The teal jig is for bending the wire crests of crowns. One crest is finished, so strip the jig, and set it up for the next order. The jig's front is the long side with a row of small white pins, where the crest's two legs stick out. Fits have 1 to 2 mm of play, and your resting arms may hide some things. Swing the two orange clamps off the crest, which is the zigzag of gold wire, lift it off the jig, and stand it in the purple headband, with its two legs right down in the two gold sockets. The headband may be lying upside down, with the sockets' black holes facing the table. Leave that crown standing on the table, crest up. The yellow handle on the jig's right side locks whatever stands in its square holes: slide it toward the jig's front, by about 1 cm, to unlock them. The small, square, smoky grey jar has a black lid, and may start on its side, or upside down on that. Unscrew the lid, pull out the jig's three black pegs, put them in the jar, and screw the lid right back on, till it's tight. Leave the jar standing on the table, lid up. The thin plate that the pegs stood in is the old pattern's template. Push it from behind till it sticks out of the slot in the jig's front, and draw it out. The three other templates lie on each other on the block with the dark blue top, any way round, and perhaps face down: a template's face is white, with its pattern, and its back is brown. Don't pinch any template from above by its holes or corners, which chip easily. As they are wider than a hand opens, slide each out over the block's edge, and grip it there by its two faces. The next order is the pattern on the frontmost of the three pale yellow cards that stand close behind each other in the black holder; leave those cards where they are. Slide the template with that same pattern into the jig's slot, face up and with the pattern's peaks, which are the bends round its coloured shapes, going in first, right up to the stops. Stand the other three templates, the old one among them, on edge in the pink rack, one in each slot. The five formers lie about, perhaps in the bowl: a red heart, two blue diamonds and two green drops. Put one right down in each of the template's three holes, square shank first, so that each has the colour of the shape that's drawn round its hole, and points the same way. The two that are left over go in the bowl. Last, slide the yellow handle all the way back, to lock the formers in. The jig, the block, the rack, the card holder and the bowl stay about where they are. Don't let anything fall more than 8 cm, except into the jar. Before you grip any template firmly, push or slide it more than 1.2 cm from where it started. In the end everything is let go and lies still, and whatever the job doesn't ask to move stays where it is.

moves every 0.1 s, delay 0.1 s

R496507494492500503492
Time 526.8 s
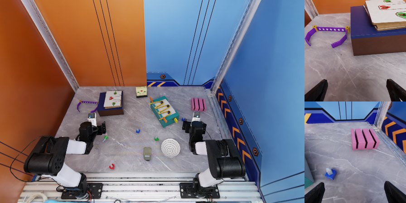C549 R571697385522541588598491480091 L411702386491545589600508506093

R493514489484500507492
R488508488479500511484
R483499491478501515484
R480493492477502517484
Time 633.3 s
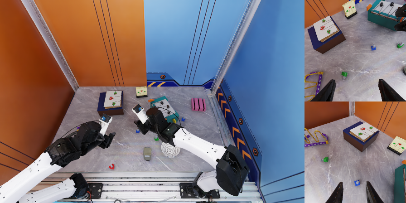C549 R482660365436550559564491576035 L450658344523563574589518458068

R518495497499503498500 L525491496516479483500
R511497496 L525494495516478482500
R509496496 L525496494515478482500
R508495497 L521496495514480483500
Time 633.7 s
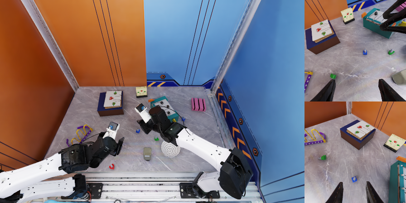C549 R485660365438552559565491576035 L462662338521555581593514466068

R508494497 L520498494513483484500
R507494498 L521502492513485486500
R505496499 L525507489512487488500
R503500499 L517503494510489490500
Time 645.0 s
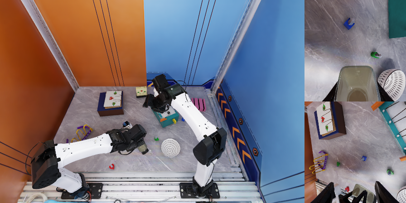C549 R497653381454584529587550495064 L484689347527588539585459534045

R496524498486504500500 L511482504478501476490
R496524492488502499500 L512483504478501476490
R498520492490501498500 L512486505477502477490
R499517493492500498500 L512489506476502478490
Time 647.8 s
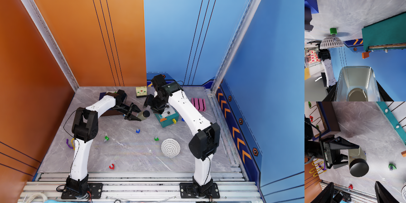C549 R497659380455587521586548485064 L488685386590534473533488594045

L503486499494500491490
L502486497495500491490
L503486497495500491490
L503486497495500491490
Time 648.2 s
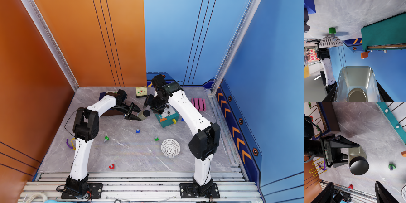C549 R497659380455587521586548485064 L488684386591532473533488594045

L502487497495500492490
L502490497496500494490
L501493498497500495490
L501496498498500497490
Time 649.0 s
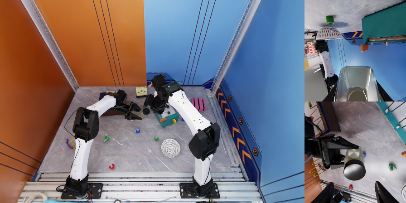C549 R497659380455587521586548485064 L488681385593524471532490594045

hold
hold
hold
R496505503500500502500
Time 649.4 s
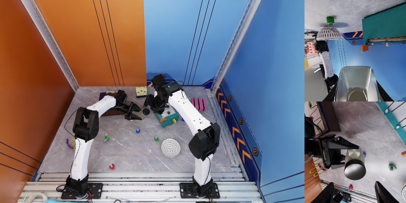C549 R497659380455587521586548485064 L488681385593524471532490594045

R492510506500500503500
R491513506499500504500
R492519503497499502500
R493520500496499501500
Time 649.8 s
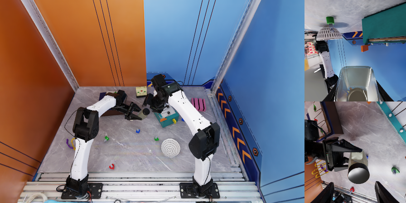C549 R495659382453585523585551486064 L488681385593524472532490594045

R494521499496499501500
R494521498495499500500
R494522497495499500500
R493521497495499500500
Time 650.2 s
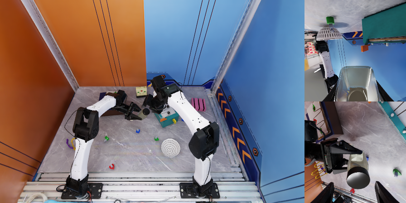C549 R494661383452585524585551486064 L488681385593524472532490594045

R493524497495499499500
R495522497494499499500
R496520497495499499500
R497519497495499499500
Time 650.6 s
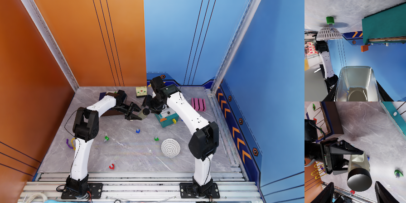C549 R494662383452585524585552486064 L488681385593524472532490594045

R497519497494499499500
R497519497494499499500
R497519497494499499500
R498519497495500499500
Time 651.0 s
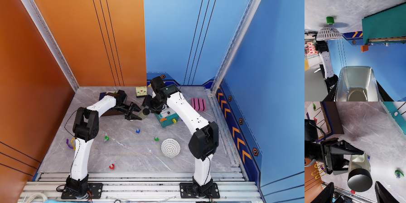C549 R493664383452585522585551486064 L488681385593524472532490594045

R498516497496500499500
R499508498
hold
R499498501
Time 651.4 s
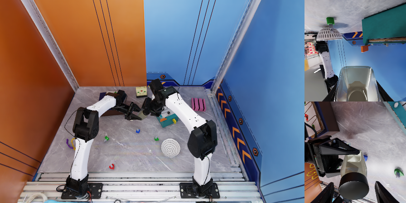C549 R493667382453586519585550484064 L488681385593525472532490594045

R500498501
hold
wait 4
R500499500500500500492
R500499500500500500492
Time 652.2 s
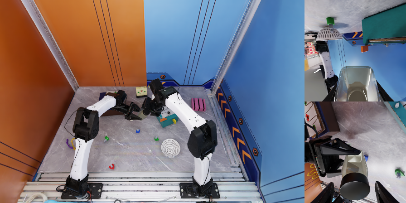C549 R493667382453586519585550484059 L488681385593525472532490594045

R500498500500500500484
R500499500500500500484
R500499500500500500484
R500499500500500500484
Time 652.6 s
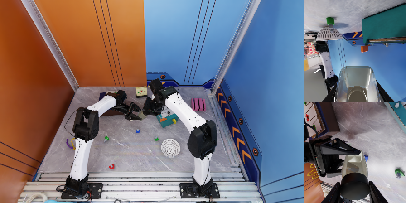C549 R493667382453586519585550484042 L488681385593525472532490594045

R500498500500500500484
R500499500500500500484
R500499500500500500492
R500499500500500500492
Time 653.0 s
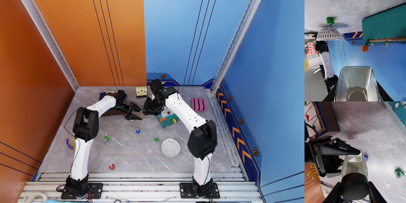C549 R493667382453586519585550484042 L488681385593525472532490594045

R500499500500500500492
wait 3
R500499500509483496490
R500499500519467492490
R500499500526453489490
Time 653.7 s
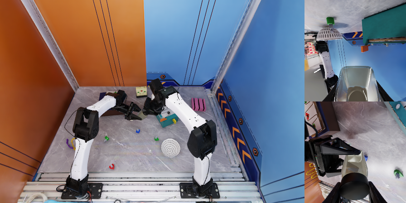C549 R493667382453586519588548502042 L488681385593524472532490594045

R500499500531446487490
R500499500533442486490
R500499500534440485490
R500499500534439485490
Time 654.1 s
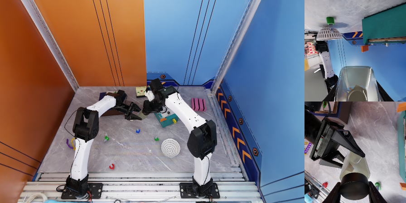C549 R493667382453586519580531552042 L488681385593524472532490594045

R500499501534439485490
R500500501534439485490
R500500501535439485490
R500501499524455489490
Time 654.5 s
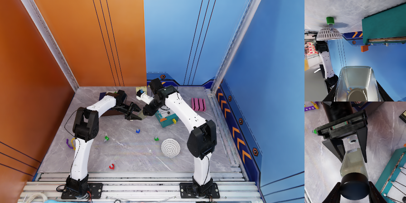C549 R492667382454587519538500592042 L488681385593524472532490594045

R501502497514471493490
R504497496507485496490
R507492496504492498490
R508487496502496500490
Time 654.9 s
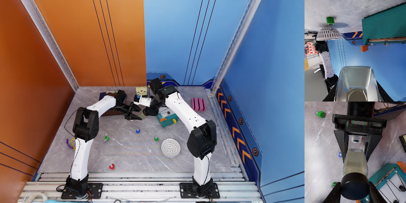C549 R493666382455587519516487598042 L488681385593524472532490594045

R509483496
R507485496
R505489496
R505496495
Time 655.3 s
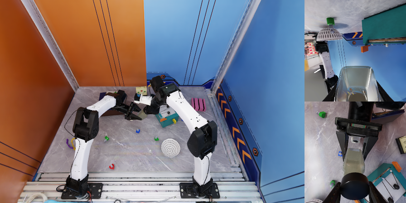C549 R493662382454586520514485598042 L488682385593525472532490594045

R504499494
R504498495
R504498496
R503498496
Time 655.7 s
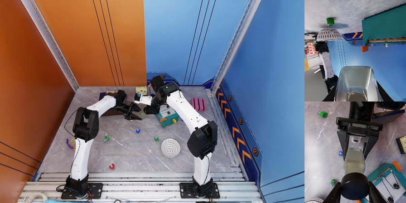C549 R494662382454587519514486598042 L488682385593525472532490594045

R503498497
R502498497
R501498497
R501499497
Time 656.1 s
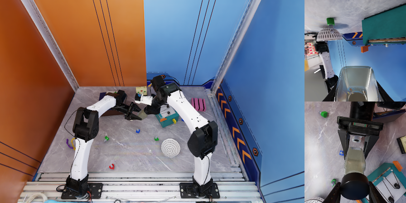C549 R494662381454586519514486598042 L488682385593525472532490594045

R501501498
R500502499
R500503500
R500502500
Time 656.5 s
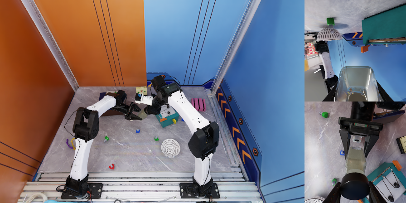C549 R495661381453586519514486598042 L488682385593525472532490594045

R500502500
hold
hold
R508503490498507496490
R517505479495514492490
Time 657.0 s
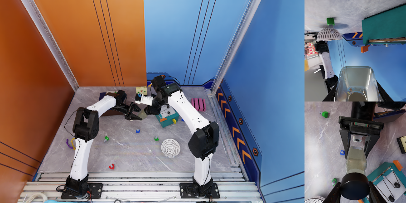C549 R495662380454587518514487598042 L488682385593525472532490594045

R520506468494518489490
R519504463495519488490
R516506465495518489490
R513516468494518489490
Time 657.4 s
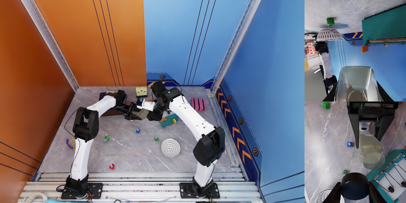C549 R500664368464592518526492596042 L488682385593525472532490594045

R511524471494519488490
R508524476495517489490
R504526480495516490490
R501528483496516491490
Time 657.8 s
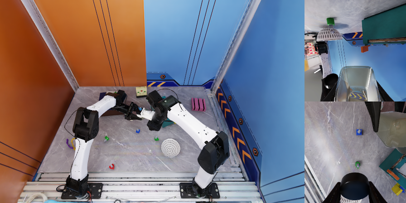C549 R501671357476596514538497592042 L488682385593525472532490594045

R499529484497515491490
R496533486497513491490
R494534490498512492490
R492540492497512491490
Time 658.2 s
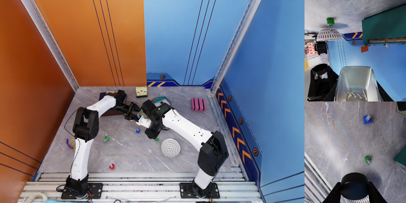C549 R500681350484598509547499588042 L488682385593525472532490594045

R494532497498510493490
R493537500498508492490
R492540500498507492490
R489548499496507490490
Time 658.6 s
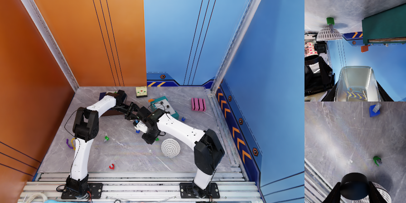C549 R498689347489599506553501585042 L488681385593525472532490594045

R490550498496505490490
R494545500497504491490
R497537501499503493490
R498528502500503494490
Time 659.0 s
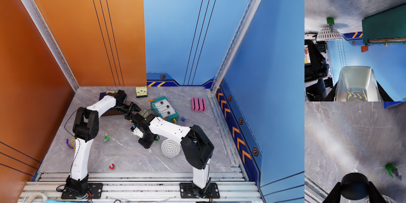C549 R494702345495600500555502583042 L488681385593525472532490594045

R501525501500502494490
R504524500500501494490
R507524499500501494490
R507523499500501494490
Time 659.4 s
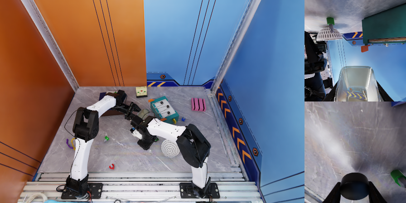C549 R494706345496600500556502583042 L488681385593525472532490594045

R506520500500501494490
R505520500500501494490
R506520500500501493490
R507521499499500493490
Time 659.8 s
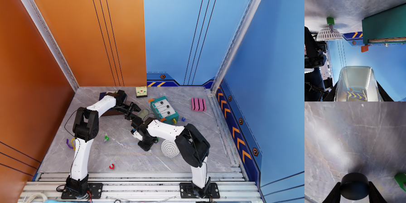C549 R494709345496600499557503582042 L488681385593525472532490594045

R507518499499500493490
R507515499500500494490
R506512500500500494490
R506511500500500494490
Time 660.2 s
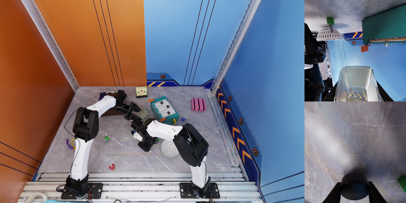C549 R494711345497600499557503582042 L488681385593525472532490594045

R506510500500500494490
R505511500500500494490
R504509500500500495490
R503505500501500497490
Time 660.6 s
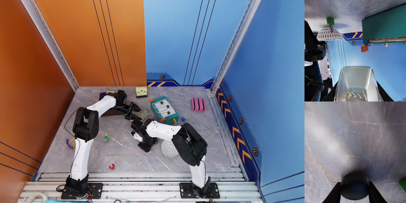C549 R495714345500600499556501583042 L488681385593525472532490594045

R502500501
hold
hold
hold
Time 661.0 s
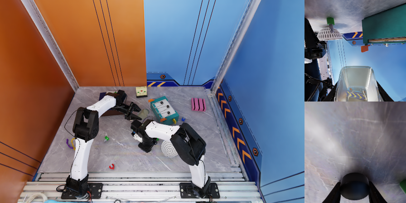C549 R495714345502600500557499582042 L488681385593525472532490594045

hold
R500499500500500501518
R500499500500500501518
R500499500500500500512
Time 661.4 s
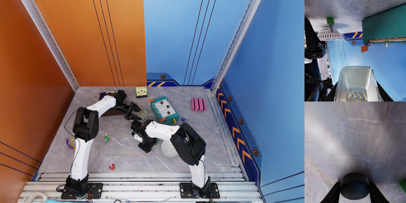C549 R495714345502600500557499582057 L488681385593525472532490594045

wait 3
R506499494497500497500
R513498489495500495500
R510485491496501496500
R504471496498501498500
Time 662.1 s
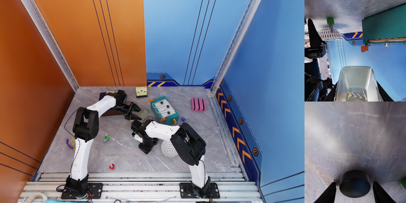C549 R497714343505600497557499582058 L488681385593525472532490594045

R506461497499502500500
R509454497501503502500
R525449495501505503500
R537446495501507503500
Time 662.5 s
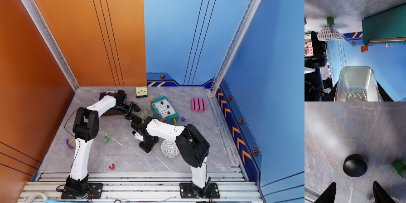C549 R499703342504600498558499582058 L488681385593525472532490594045

R544448509502511504500
R546453518502512504500
R539466525501511503492
R529473529501508504492
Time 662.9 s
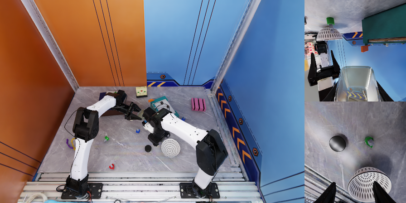C549 R514688349499600502570499571055 L488681385593525472532490594045

R521476531502507505484
R512483522502503504484
R510487524501503504487
R511491529501504503495
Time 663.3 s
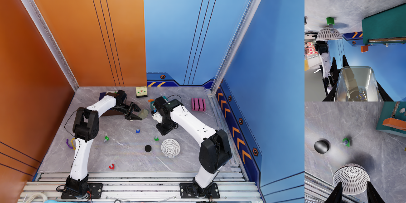C549 R521681357497600506576498565034 L488681385593525472532490594045

R513491538501506504500
R511495531501505503500
R509497531501504503500
R507498534501504503500
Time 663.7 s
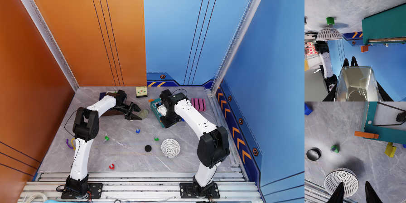C549 R526679367496600508581499558033 L488681385593525472532490594045

R508498542501505503500
R507500533501504503500
R506503532501504503500
R504504534501504503500
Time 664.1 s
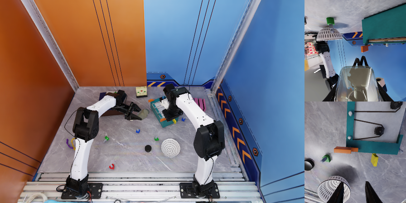C549 R530679378496599510585499552033 L488681385593525472532490594045

R503504545502505503500
R504504535501504503500
R502505530501502502500
R499504526502501503500
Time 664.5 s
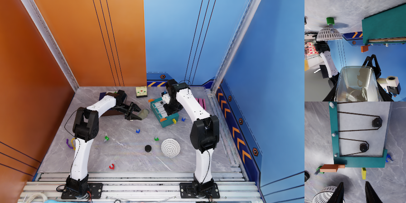C549 R531680389495599512588498548033 L488681385593525472532490594045

R497504529503501503500
R498506527503501503500
R498506525503501503500
R498504520503501503500
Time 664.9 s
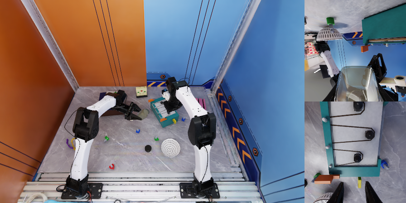C549 R531682396495599514589498546033 L488681385593525472532490594045

R497505516502500503500
R497507512
R497510511501500502500
R497511510
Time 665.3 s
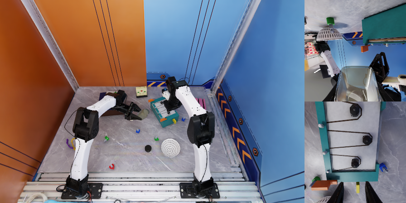C549 R531682397494599515589498546033 L488681385593525472532490594045

R498514509499500502500
R499515507
R499515506
R499511505
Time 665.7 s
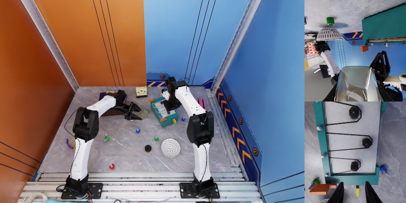C549 R531684398494599515589498546033 L488681385593525472532490594045

R499509505
R499509505
R498508505
R498508505
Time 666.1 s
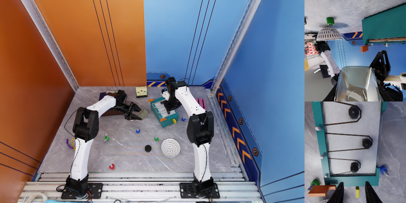C549 R531685398494599515589498546033 L488681385593525472532490594045

R499507504
R499504503
R499501502
hold
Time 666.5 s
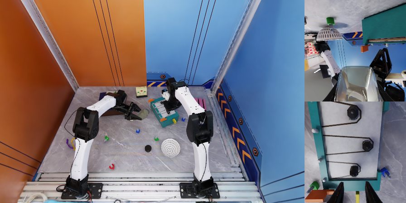C549 R531686399493599514589500546033 L488681385593525472532490594045

hold
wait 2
R498506503503500499500
R497511506505500498500
R498510506504500498500
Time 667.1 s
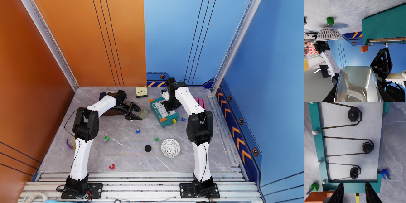C549 R531690400493599514589500546033 L488681385593525472532490594045

R499505506505501498500
R498502505505501499500
R499505501503501498500
R499501500503501498500
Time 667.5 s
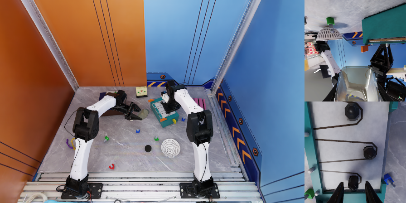C549 R530694400493599515589500546033 L488681385593525472532490594045

R499499501503501498500
R500499501503501498500
R500501500
R501500500
